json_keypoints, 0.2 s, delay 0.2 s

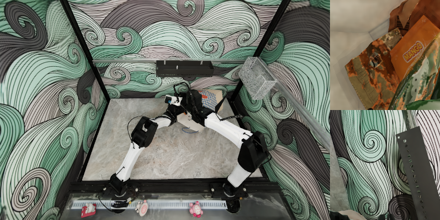R 449 -10 333, 87 45 -22, 36 -25 90, 4. L 511 -155 203, 51 -86 3, 10 3 -99, 19. Camera -153 60 887, 65 0 -76, 0 -100 0
{"right": {"points": [345.5, -64.3, 359.4, 445.1, -7.0, 322.6, 453.7, -13.1, 344.4]}, "left": {"points": [450.0, -52.0, 199.5, 513.0, -154.7, 182.9, 509.2, -155.8, 222.2]}}

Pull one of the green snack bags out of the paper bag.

{"right": {"points": [345.5, -64.3, 359.5, 445.8, -7.5, 324.7, 452.9, -12.5, 342.7]}, "left": {"points": [449.7, -53.0, 198.2, 513.0, -155.6, 179.4, 508.9, -156.7, 223.4]}}
